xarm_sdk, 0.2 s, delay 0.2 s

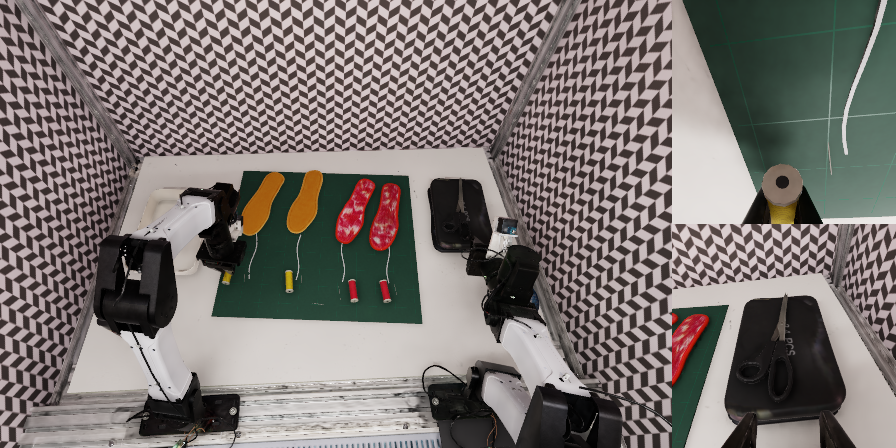R 320 -361 130, 91 -10 -39, -12 -99 -3, 38. L 314 252 43, -13 4 -99, -19 -98 -2, 16. Camera -94 8 877, 54 -3 -84, -5 -100 1
right.set_servo_cartesian([320.3, -360.7, 130.0, -176.0, -66.9, -10.6])
right.set_gripper_position(348)
left.set_servo_cartesian([314.1, 252.1, 42.5, -179.0, 8.0, -10.5])
left.set_gripper_position(149)

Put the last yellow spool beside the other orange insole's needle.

right.set_servo_cartesian([320.3, -360.6, 129.8, -176.0, -66.9, -10.6])
right.set_gripper_position(338)
left.set_servo_cartesian([307.6, 250.9, 23.6, -179.7, 10.9, -10.6])
left.set_gripper_position(0)
